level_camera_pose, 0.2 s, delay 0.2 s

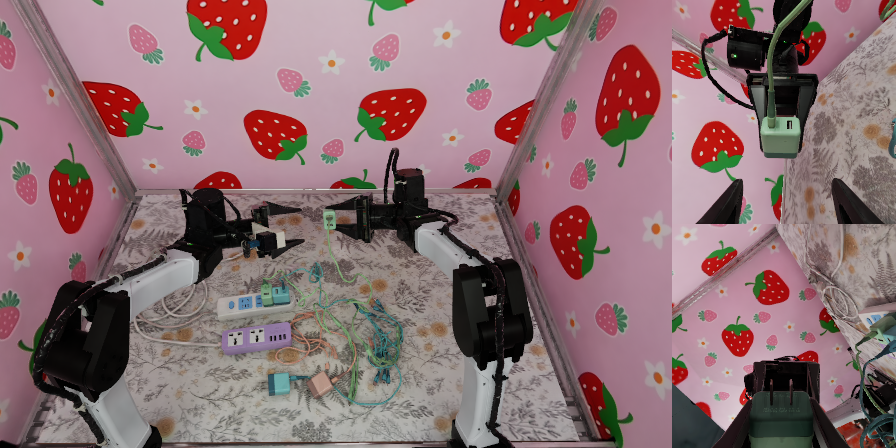R -7 655 574, -97 18 14, 6 80 -59, 39. L -86 641 536, 96 12 26, 6 80 -60, 65. Camera 887, 0 76 65, 100 0 0
R498664393403518514506580441039 L479660384596512526506580440065

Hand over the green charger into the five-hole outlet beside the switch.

R498665394403518515506580440000 L478659384596511526507580440066
